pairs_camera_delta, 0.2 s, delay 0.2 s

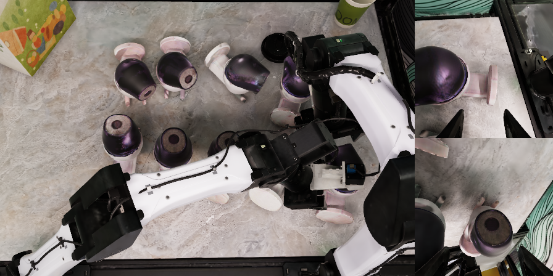R 257 8 753, 30 54 78, 95 -26 -18, 83. L 230 116 736, 65 44 62, -16 87 -46, 48. Camera 828, 2 -37 -93

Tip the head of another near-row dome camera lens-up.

R: position x=+11 y=-1 z=+1 rotation rx=-0.2 ry=+5.0 rz=-1.3 grip=-1 | L: position x=+22 y=+6 z=-29 rotation rx=+0.0 ry=+8.4 rz=+2.2 grip=-1
